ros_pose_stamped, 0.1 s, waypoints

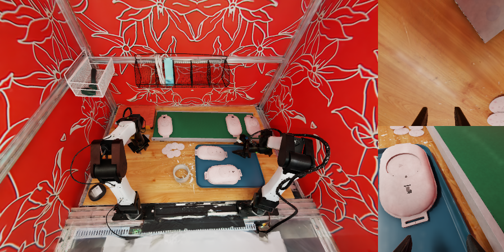R 326 -255 51, 33 79 -52, 93 -36 5, 58. L 304 301 71, -1 -1 -100, 68 -73 0, 31. Camera -150 61 856, 63 -4 -78, -3 -100 2
right_pose: {position: {x: 0.3260, y: -0.2551, z: 0.0507}, orientation: {x: -0.713, y: -0.503, z: -0.415, w: 0.258}}
right_gripper: {position: 0.0580}
left_pose: {position: {x: 0.3038, y: 0.3014, z: 0.0710}, orientation: {x: 0.930, y: 0.368, z: -0.006, w: 0.003}}
left_gripper: {position: 0.0310}

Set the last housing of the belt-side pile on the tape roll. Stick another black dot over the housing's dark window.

right_pose: {position: {x: 0.3113, y: -0.2446, z: 0.0521}, orientation: {x: -0.679, y: -0.524, z: -0.409, w: 0.312}}
right_gripper: {position: 0.0581}
left_pose: {position: {x: 0.3450, y: 0.3236, z: 0.0578}, orientation: {x: 0.906, y: 0.422, z: -0.006, w: 0.003}}
left_gripper: {position: 0.0300}
